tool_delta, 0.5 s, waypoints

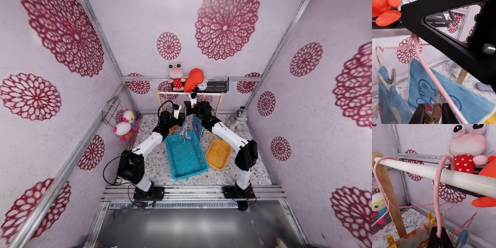R 0 501 601, -63 3 78, 78 5 63, 4. L -9 581 558, 70 14 69, 71 -17 -69, 22. Camera 891, 0 77 63, 100 0 0

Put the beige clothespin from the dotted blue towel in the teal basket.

R499497500501500499496 L501499495499497501498
